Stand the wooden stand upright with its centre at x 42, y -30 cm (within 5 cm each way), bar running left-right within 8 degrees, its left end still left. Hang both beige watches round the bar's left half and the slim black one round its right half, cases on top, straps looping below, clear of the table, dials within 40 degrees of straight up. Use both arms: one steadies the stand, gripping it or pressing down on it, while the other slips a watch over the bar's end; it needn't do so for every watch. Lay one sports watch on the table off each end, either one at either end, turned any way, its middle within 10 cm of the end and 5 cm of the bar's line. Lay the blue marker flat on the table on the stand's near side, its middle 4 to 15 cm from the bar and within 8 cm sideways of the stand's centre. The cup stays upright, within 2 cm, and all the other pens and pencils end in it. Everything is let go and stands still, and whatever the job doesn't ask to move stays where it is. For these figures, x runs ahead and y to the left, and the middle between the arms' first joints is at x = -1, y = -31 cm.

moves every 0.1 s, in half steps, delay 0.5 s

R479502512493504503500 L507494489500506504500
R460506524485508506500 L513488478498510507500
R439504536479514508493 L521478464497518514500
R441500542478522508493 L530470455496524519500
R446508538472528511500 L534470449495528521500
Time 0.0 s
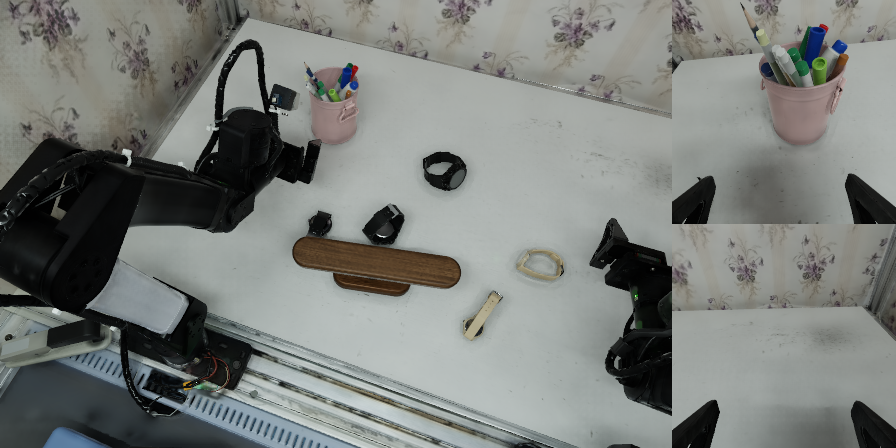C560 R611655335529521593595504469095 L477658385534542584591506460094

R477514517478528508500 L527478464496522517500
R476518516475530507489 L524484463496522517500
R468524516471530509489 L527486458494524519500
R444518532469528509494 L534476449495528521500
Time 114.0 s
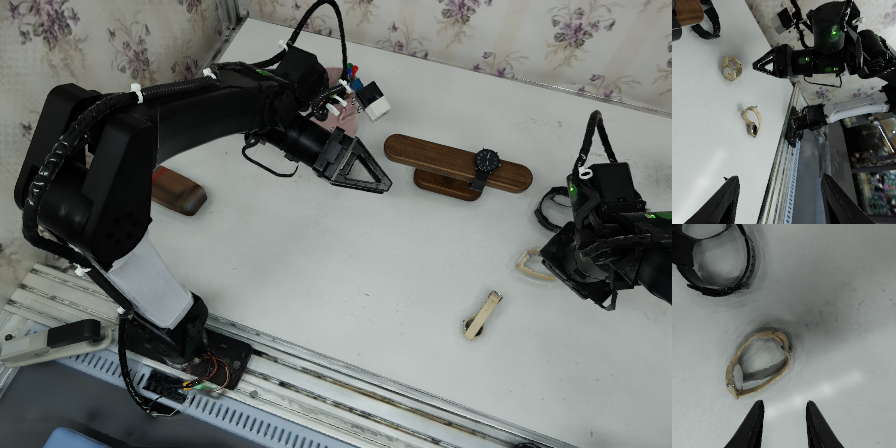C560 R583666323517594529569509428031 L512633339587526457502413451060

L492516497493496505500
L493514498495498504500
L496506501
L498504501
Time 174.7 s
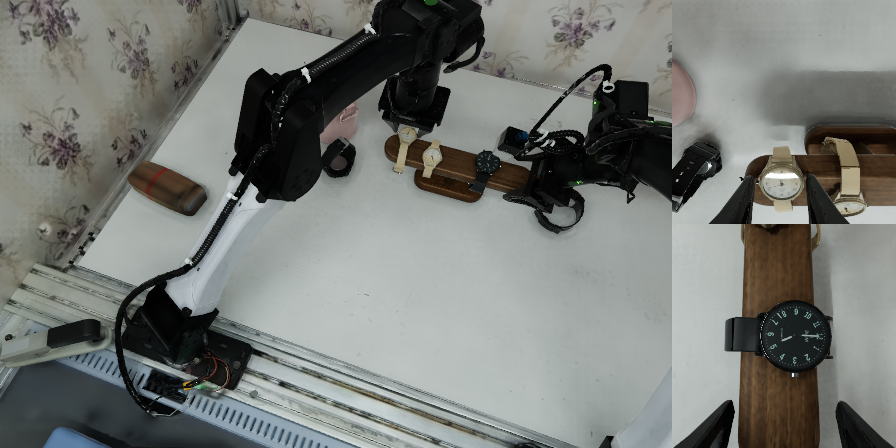C560 R569664365454580539533474591088 L527656384505599516594501467045

R526454450 L444470579519520499495
R526468428494500500500 L449454586524522495495
R526476409492500501500 L457444585527526492492
R525482401492500501500 L461440583529528491490
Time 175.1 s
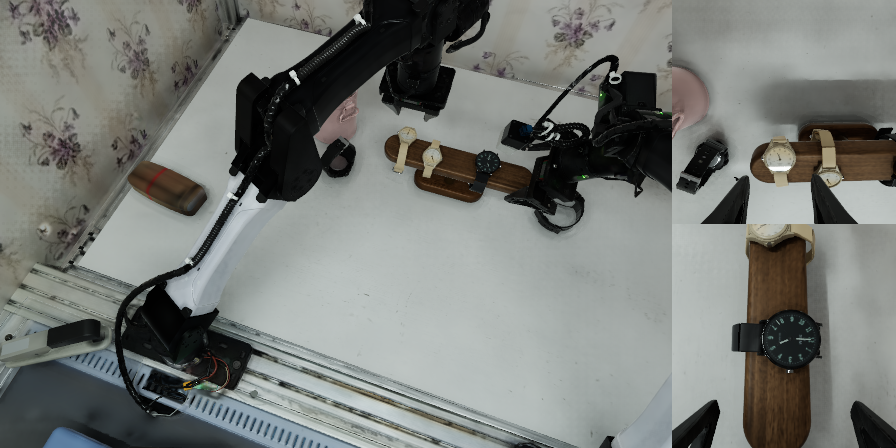C560 R570657365454579540532473591094 L526647386508598520593499464045

R522488406492500501500 L464440580529528491491
R519494416492498501500 L469442571529526491500
R516500430490498502500 L478446560524522491500
R513508444490498502500 L486450548522520490500
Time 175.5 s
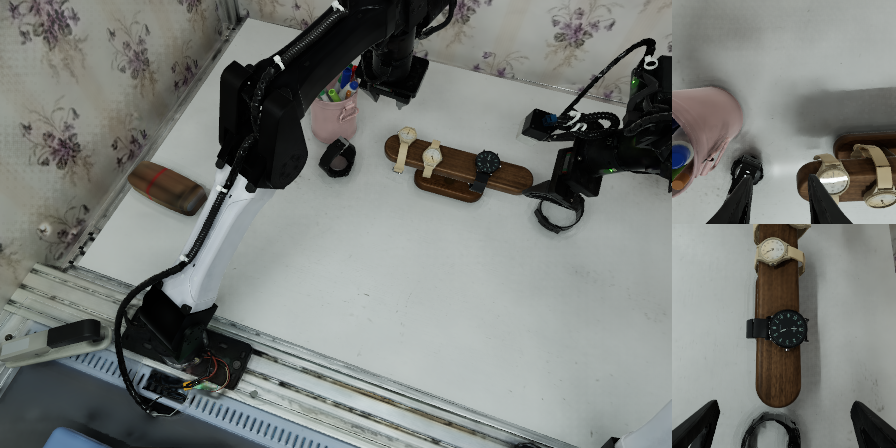C560 R574647356454579541533471590094 L515648399508597525590504457036

R508512454491500504500 L491452540517518489500
R506514459491500504500 L494452536517516489500
R506512466493500503500 L497452531515514490500
R506512470493500503500 L501458530515512490500
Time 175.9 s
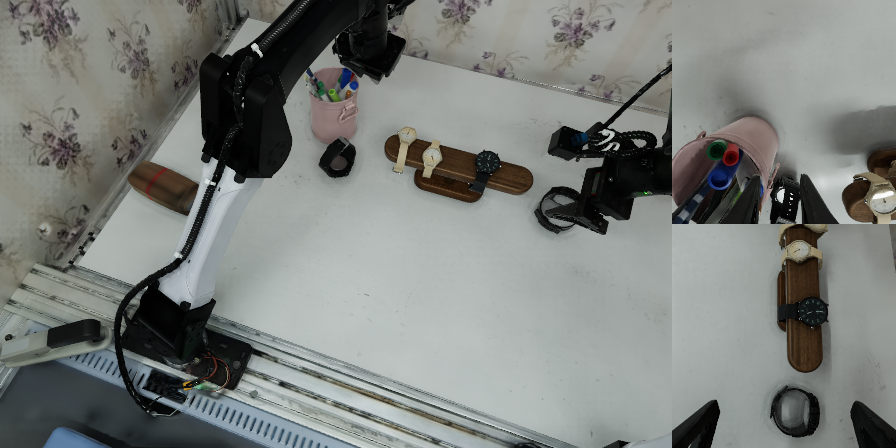C560 R576642346455579542532471590094 L509645409510594532586507450030

R506514472493500503500 L502462527514510491500
R506514472492500501500 L499474526510508492500
R506514472492502501500 L497474527510508492500
R505514474492502501500 L498482524508508493500
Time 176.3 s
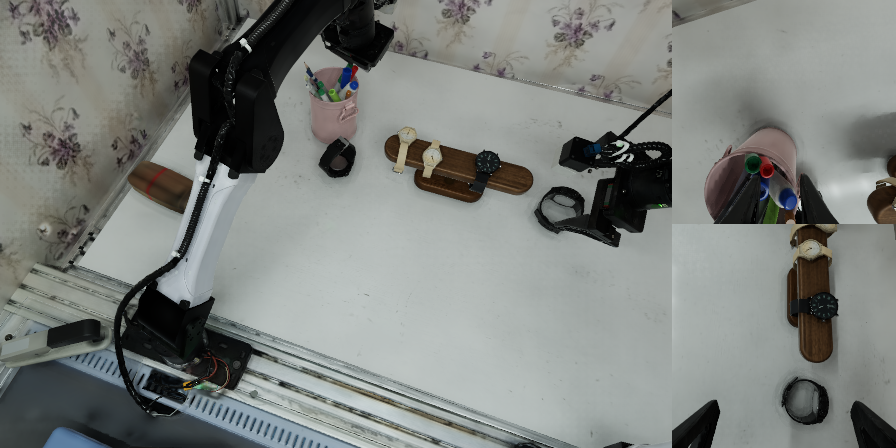C560 R577641341454579541532472590094 L506643413513593535583509445030

R507516478493502503500 L500498517502506495500
R506518483493502503500 L505502513502506495500
R504520483493502503500 L508502510502504495500
R503520484492500501500 L507502508500504496500
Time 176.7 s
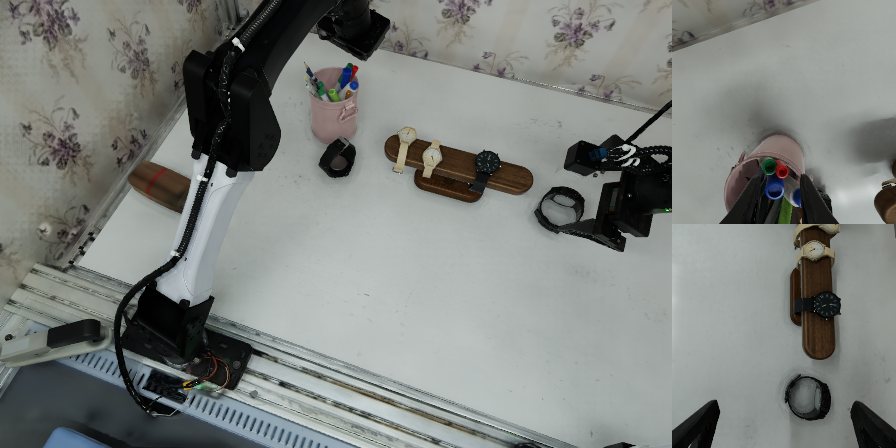C560 R578640339454579541531472591094 L505638416516590540582511443030

R503518486492500501500 L505498509502504495500
R505514490494502502500 L506494511502502495500
R503512492 L503498507
R500508496 L502500506
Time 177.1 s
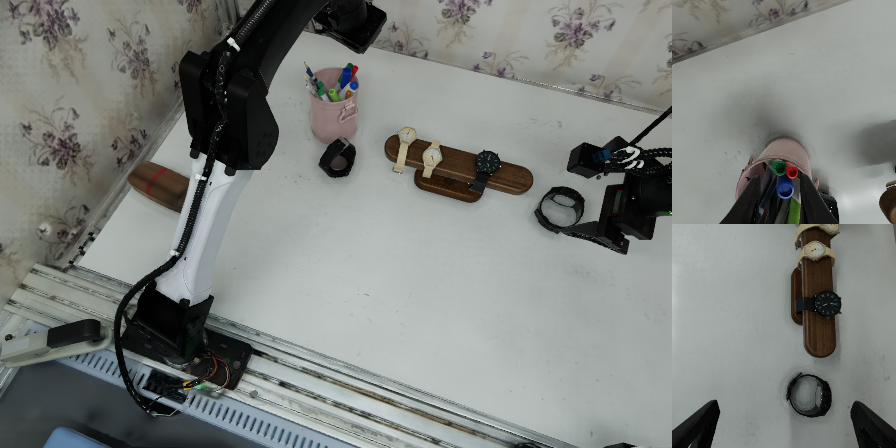C560 R578640338454579541532472591094 L505639417516590540581511442030

L500504500
L500504500
L500504500
hold
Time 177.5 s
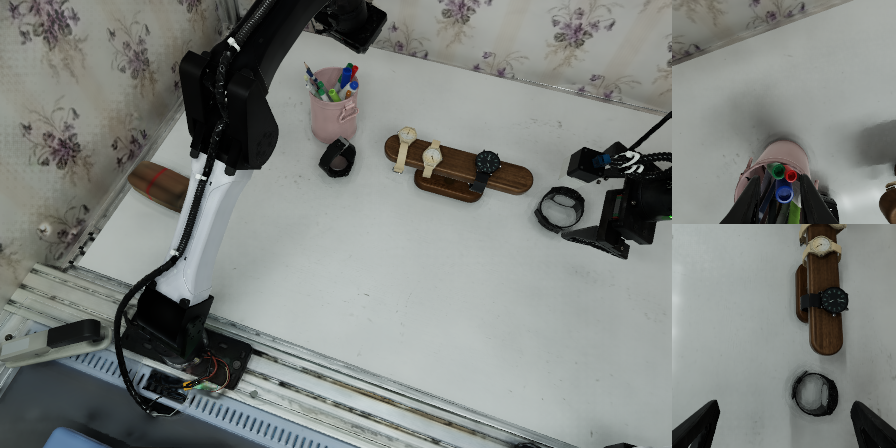C560 R579642337454580539532475591094 L505638418519589541580510441030

L497500497
L497498497
hold
hold
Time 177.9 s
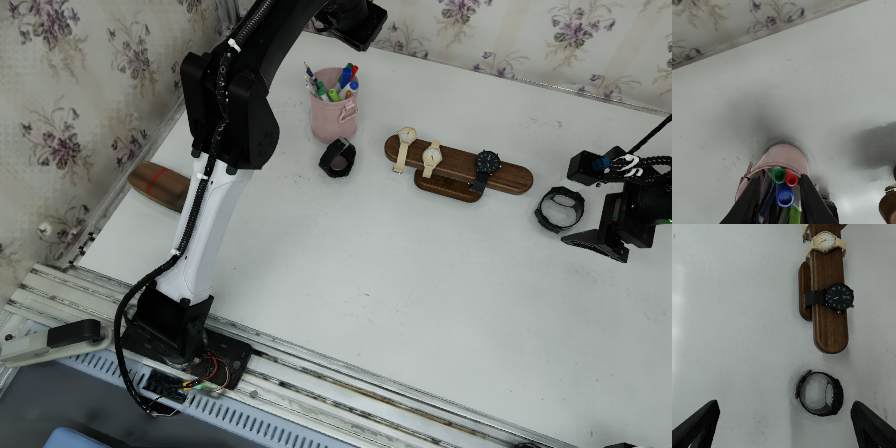C560 R578642336454580538533475591094 L506638419519589541580510441030

hold
hold
hold
L496502495499500503500
L493504492498502505500
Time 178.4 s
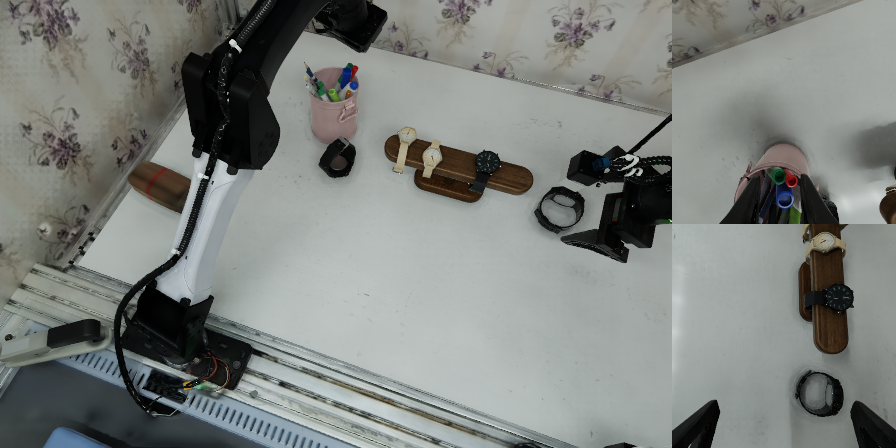C560 R578642336453580538533475591094 L505639418519590540580510441030

L486514480492502512500
L480524469485504516500
L476528464482504520500
L477532466482504522500
L481530473484504519500
L487528477489502515500
L492520484492502512500
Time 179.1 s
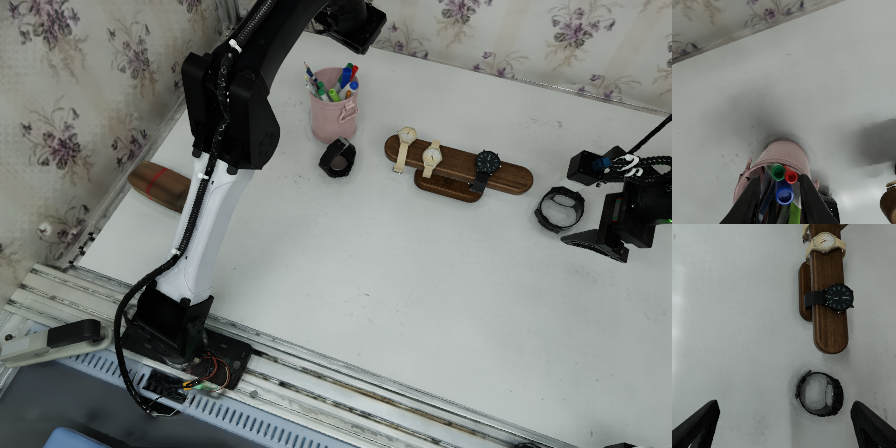C560 R578642336453580538533475591094 L504639416517591537580510440030

L493524488493502509500
L496530491497502508500
L498528494496502506500
L502506499
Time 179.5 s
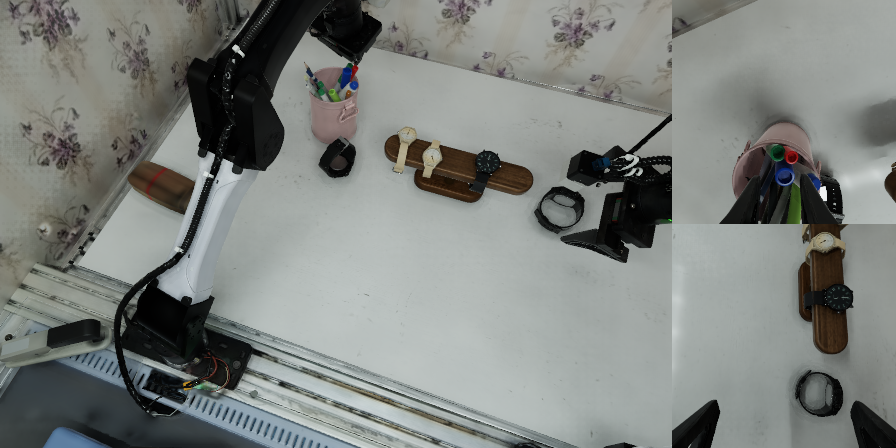C560 R578642336453580539533475591094 L501642413511594531578511439030

L509476512515502494500
L507482508513502495500
L504482505511502496500
L505480507511502496500
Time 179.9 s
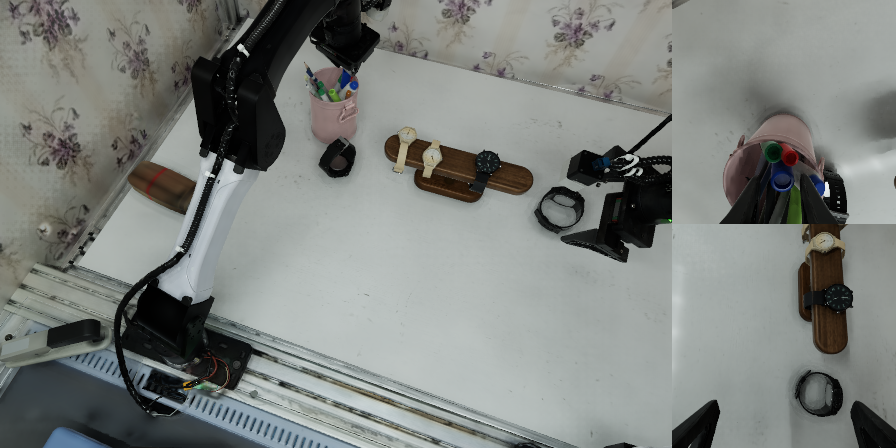C560 R578642336454580539533475591094 L499651411505597523577510438030

L504478505509502496500
L503476503507500497500
L504476500507500497500
L504474500507500497500
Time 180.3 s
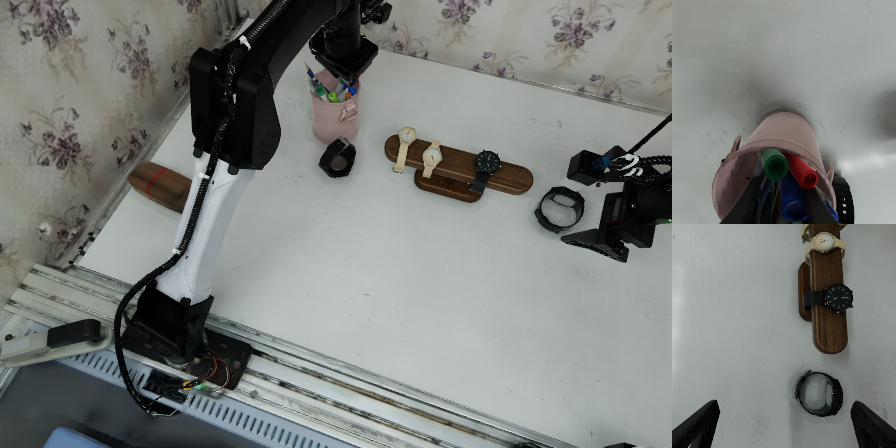C560 R578642336454580539533475591094 L500652412506597525577511437030

L504476500507502497495
L502476499507502497495
L502480499506500498492
L502486499504500499492
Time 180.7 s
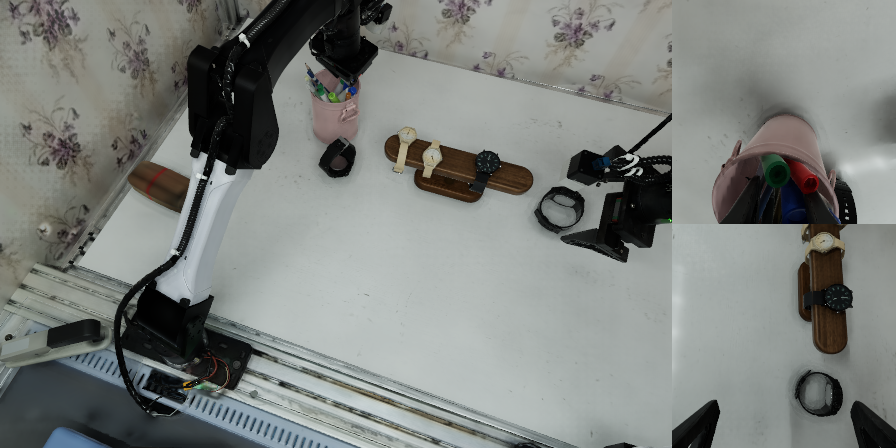C560 R578642337454580539533475591094 L500652412507596526577511437030

L503498501501500502492
L500504500501500502492
L500504500499500503493
L500506500498500501494
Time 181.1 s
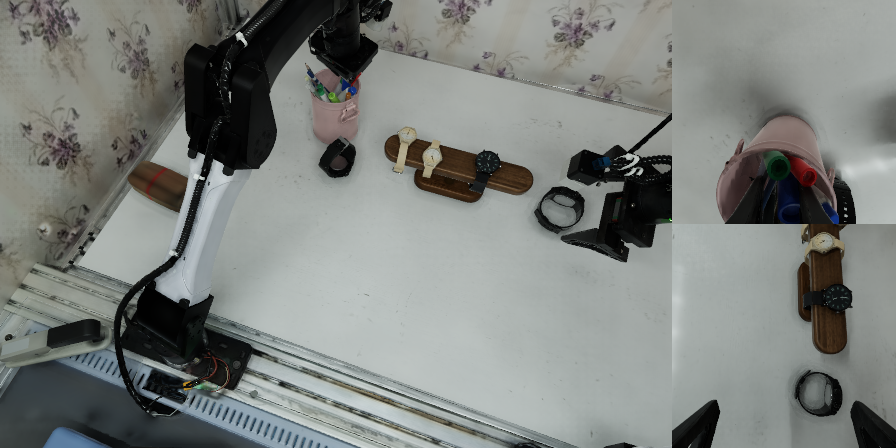C560 R578642337454580539533475591094 L500649412508595528577512438021

L499506498498500501495
L499508498498500501495
L499508498498500501495
L499508498498500501506
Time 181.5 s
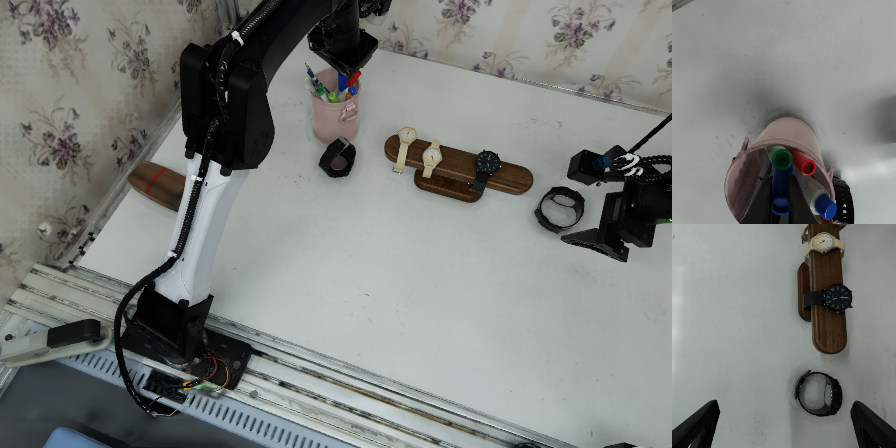C560 R578642337454580539533475591094 L500648413508595530577513438011

L499508498
L499508498
L500506500
L500506500
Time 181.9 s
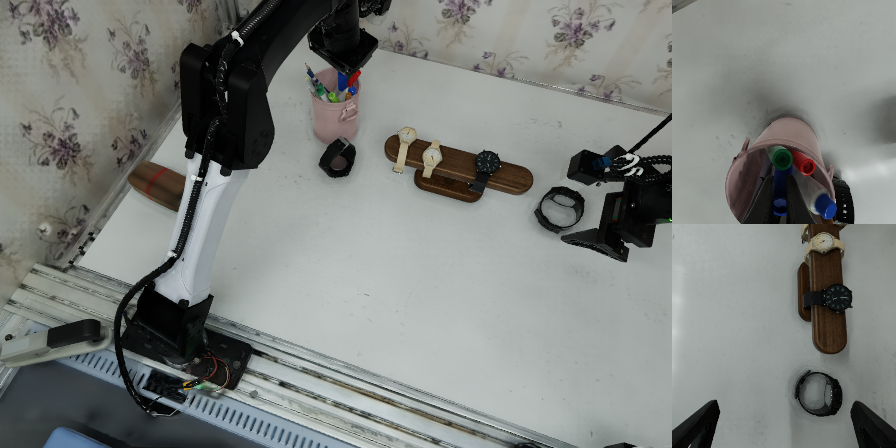C560 R578642337454580539533475591094 L500648413508595530577513438011

L500506500
L500506500
L499504498
L499504498
L499504498
L499504498
L499504498
L499504498
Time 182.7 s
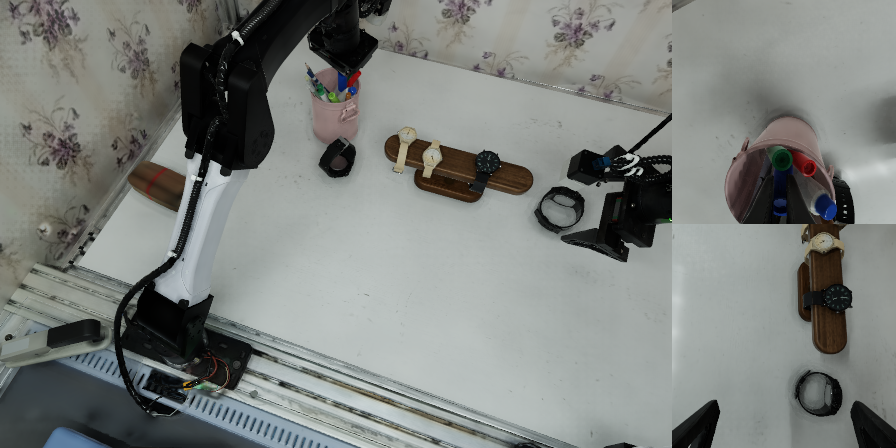C560 R578642337454580539533475591094 L500648413508595530577513438011

L501498497
L501490497
L502470495
L503450492502500499500
L503434486507500497500
L501426474507500497500
L498416467509500496500
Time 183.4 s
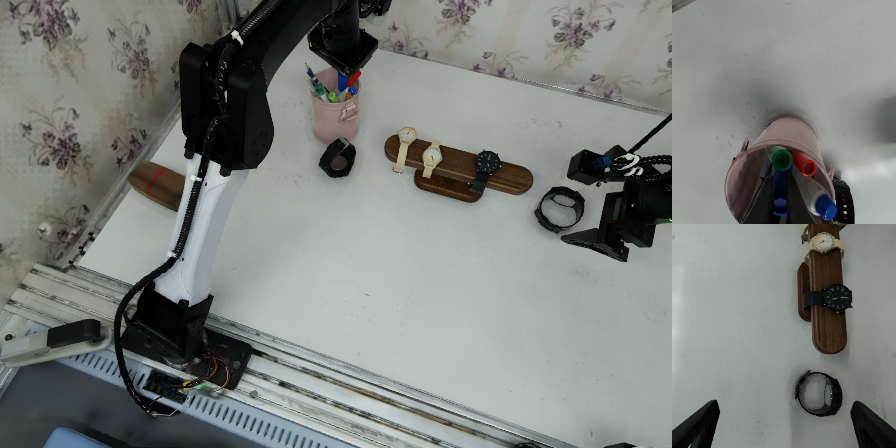C560 R578642337454580539533475591094 L500648412508595529577512438011

L498390467518500491500
L494392462517498489500
L490382457521498488500
L494372462527496486500
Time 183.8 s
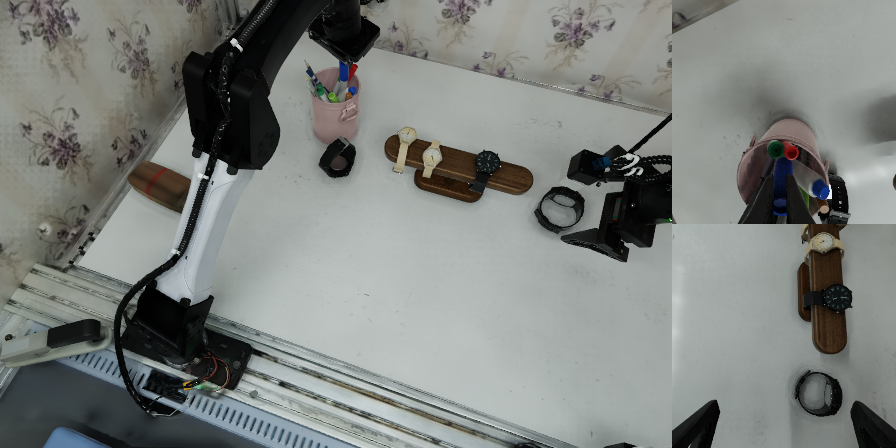C560 R578642337454580539533475591094 L500642412509595531577513438011

L494378462527496486500
L498398471523496487500
L498420477519498488500
L498446488514496491500
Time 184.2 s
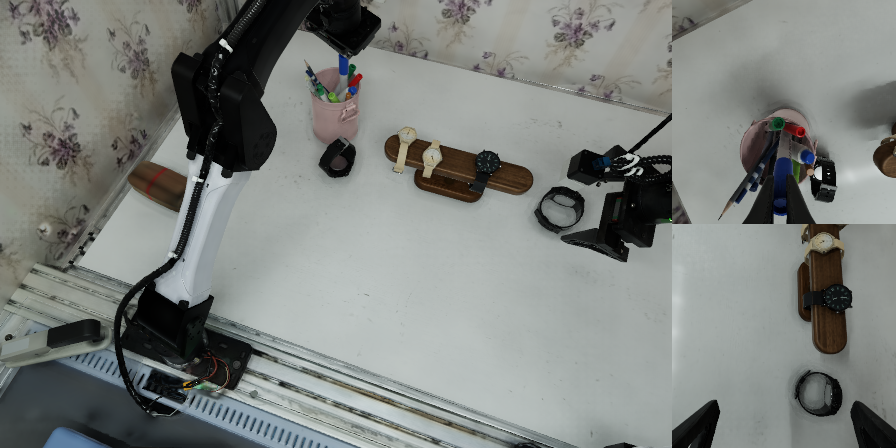C560 R578642337454580539533475591094 L500629406512593536577514438011

L500460494511498494500
L502462499510498492500
L503464501510498492500
L503464501511498494500
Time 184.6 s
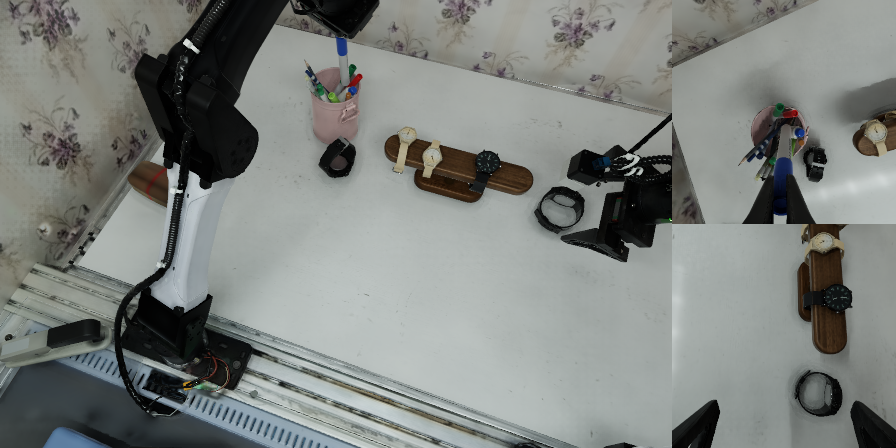C560 R578642337454580539533475591094 L499618401515589543577516439011

L503464501511498494500
L503468501511498494500
L501480497507498495500
L501486497
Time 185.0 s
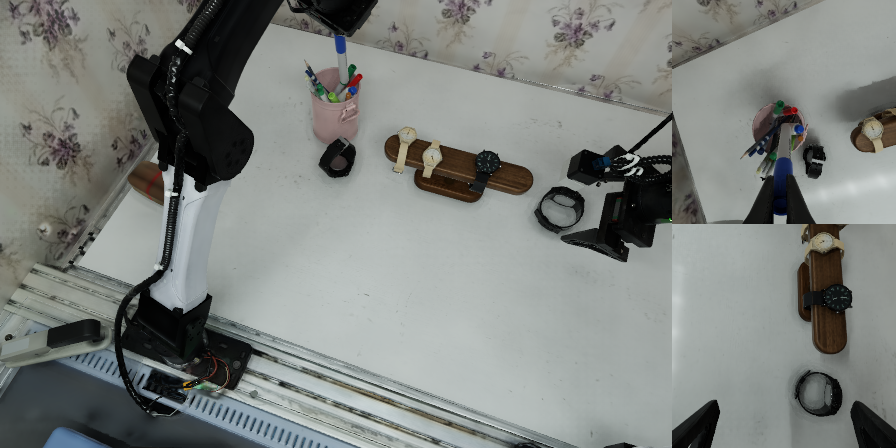C560 R578642337454580539533475591094 L499617400515589543578516439011

L500492500
hold
L501504502
L501504502
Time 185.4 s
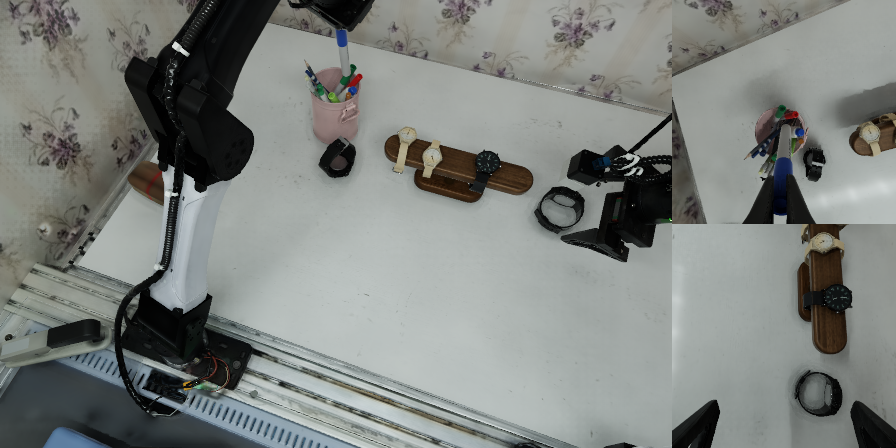C560 R578642337454580539533475591094 L499613400517587546578516440011

hold
hold
hold
L499500485500506496508
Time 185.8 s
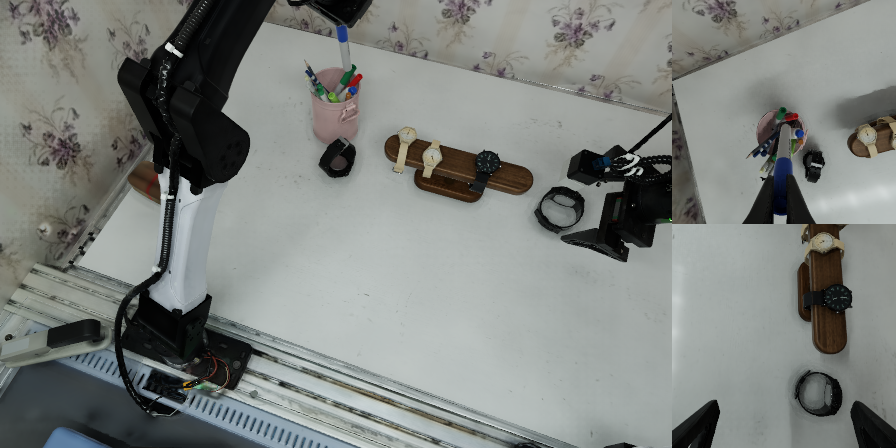C560 R578642337454580539533475591094 L499613400518586547579516441011

L498498471501510491500
L498494443506518483500
L505478430513526472500
L512474442517526470500
L523478447519530465500
L529498446516534464500
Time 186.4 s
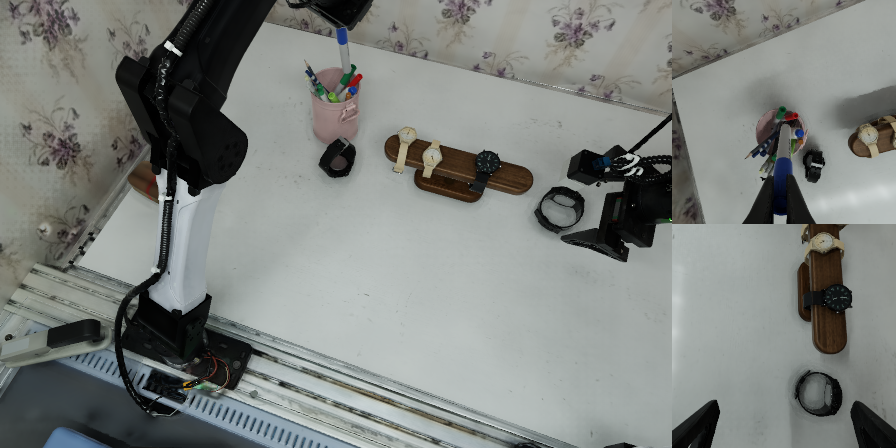C560 R578642337454580539533475591094 L498615398517588545579516440011

L527512451511530472500
L531512452512532470500
L537512452517534466500
L532516456512532470500
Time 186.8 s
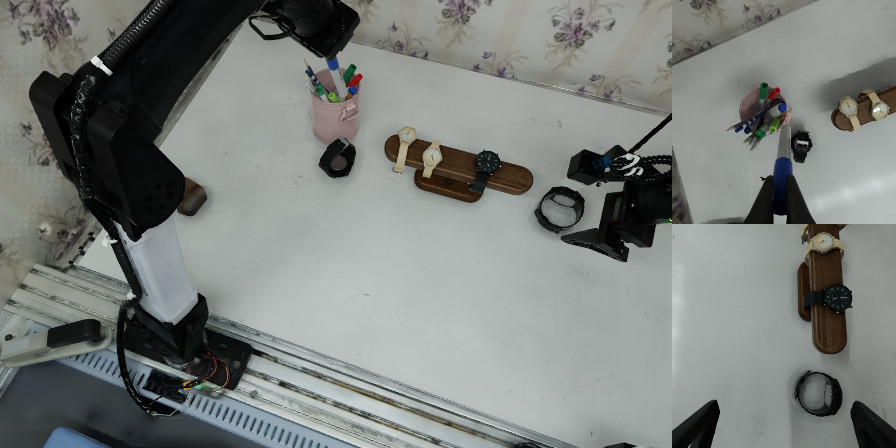C560 R578642337454580539533475591094 L495613386531582548574510434011

L537516456514534469500
L546518457516536464500
L539522462514532469500
L545526462514534469500
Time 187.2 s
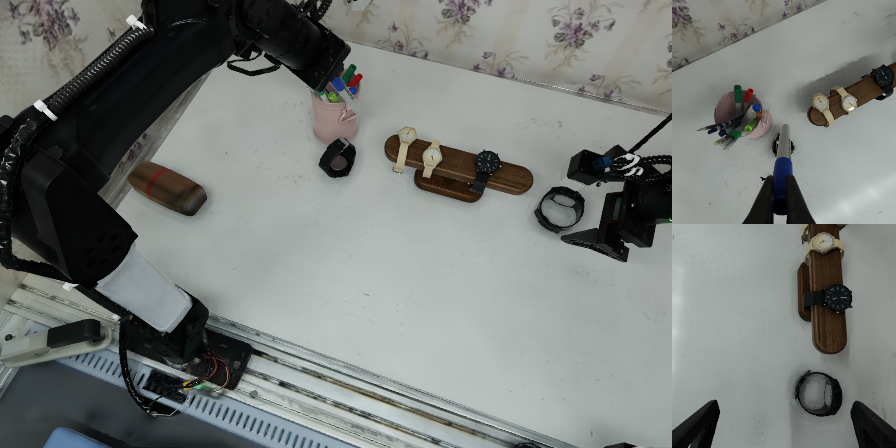C560 R578642337454580539533475591094 L496618375546576545567504426011

L556524466519536465500
L552524468516532468500
L554528467516534468500
L560524473519534465500
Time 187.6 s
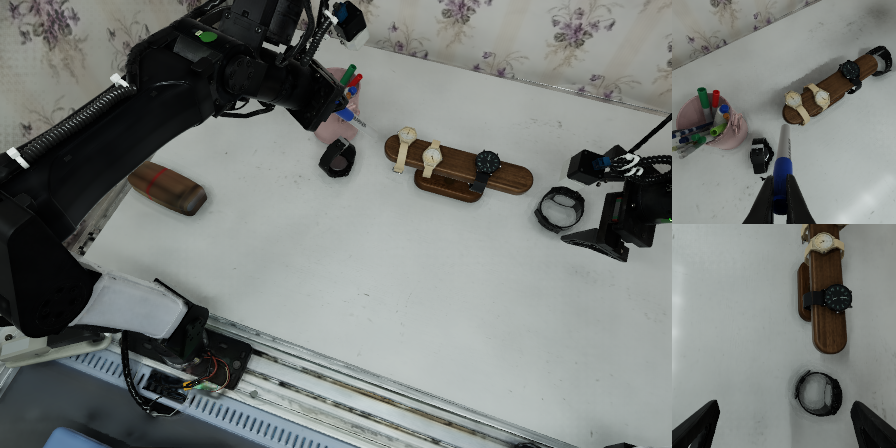C560 R578642337454580539533475591094 L498626366562567540556498417011

L556524472517532466500
L558530474517532466500
L563530480518532463500
L564540482515532466500
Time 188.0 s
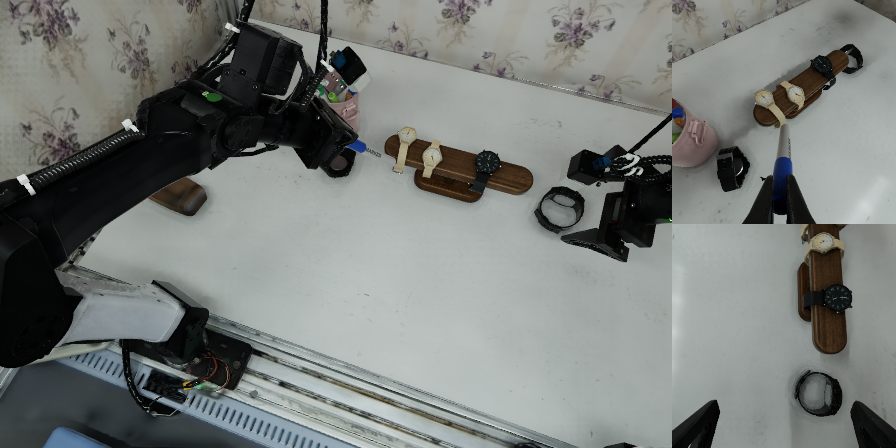C560 R578642337454580539533475591094 L504635360575557534545495411011

L562546483513532467500
L565538484516530464500
L565538484518530463500
L558538484517528466500
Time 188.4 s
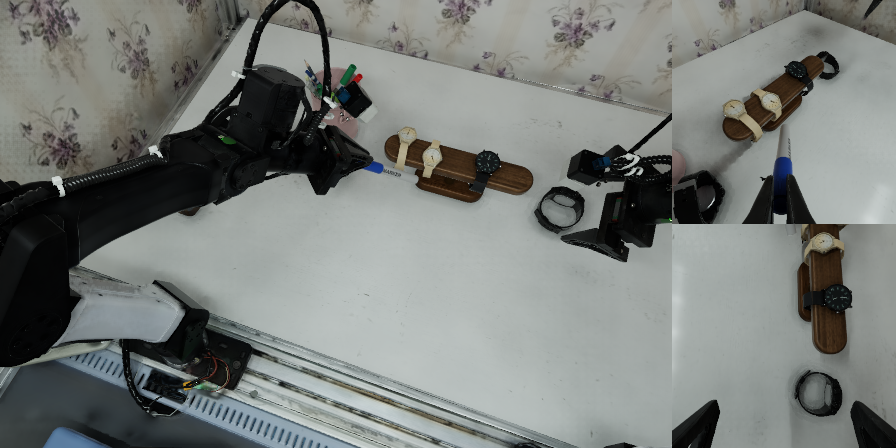C560 R578642337454580539533475591094 L510642356584547528534495406011

L551534487518526468500
L533524490517520472500
L517520489514514480500
L502518489511510485500
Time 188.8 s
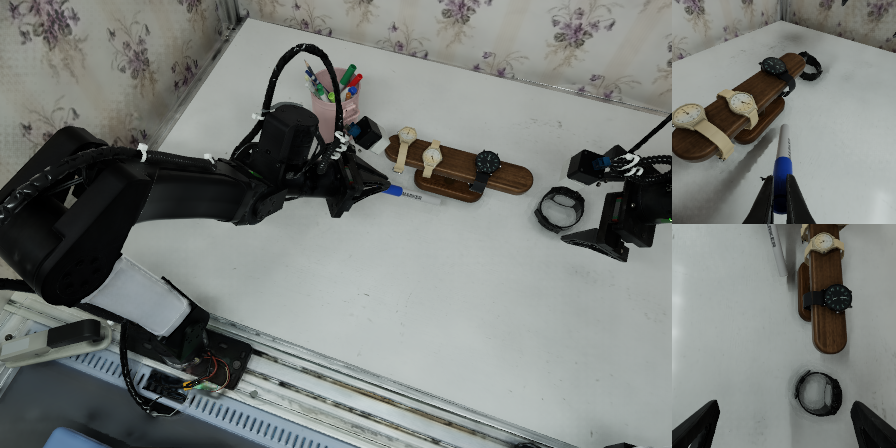C560 R578642337454580539533475591094 L518656354591537518522493403011

L493526488507508491500
L489534489504508494500
L488538490500506496500
L488536492499506498500
